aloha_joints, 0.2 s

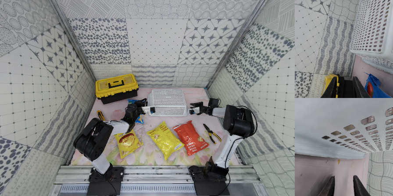R joints -19 122 66 8 -43 -116, 492 -338 23, 66 51 -55, 56 16 81, 30. L joints -29 100 43 50 0 73, 434 72 174, 87 -47 -14, -27 -21 -94, 30. Camera -41 61 799, 63 0 -78, 0 -100 0
[-0.508, 1.746, 0.748, 0.878, -0.002, 1.281, 0.32, -0.328, 2.134, 1.159, 0.136, -0.757, -2.020, 0.32]

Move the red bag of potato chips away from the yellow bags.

[-0.489, 1.725, 0.705, 0.803, -0.033, 1.261, 0.32, -0.373, 2.147, 1.167, 0.138, -0.781, -1.997, 0.32]
